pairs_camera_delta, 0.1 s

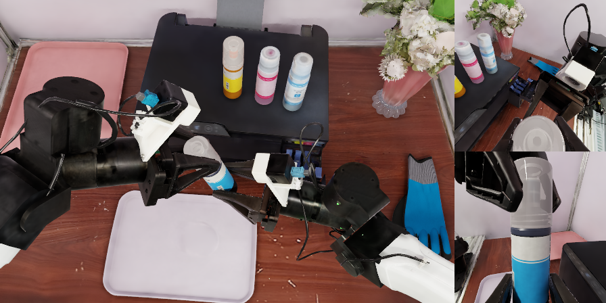R -4 45 600, -97 -24 9, 25 -87 42, 37. L -33 4 535, 87 -7 49, 36 75 -55, 36. Camera 830, 0 -46 -89

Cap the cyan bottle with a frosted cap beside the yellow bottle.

R: position x=-1 y=-1 z=-4 rotation rx=+0.9 ry=-0.6 rz=-0.2 grip=-5 | L: position x=+4 y=+0 z=-4 rotation rx=+0.0 ry=+1.4 rz=+0.4 grip=-16
